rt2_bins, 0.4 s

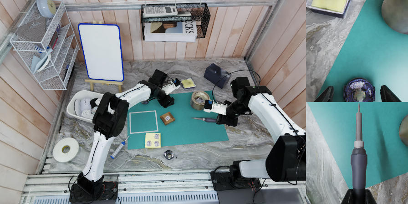R 236 -266 122, 11 28 -95, 93 -38 0, 15. L 436 -65 34, 26 -52 -81, -90 -43 -1, 63. Camera -141 43 871, 56 -2 -83, -7 -100 -2

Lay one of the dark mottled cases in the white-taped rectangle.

0 128 128 128 128 128 128 255 128 128 128 128 128 128 69
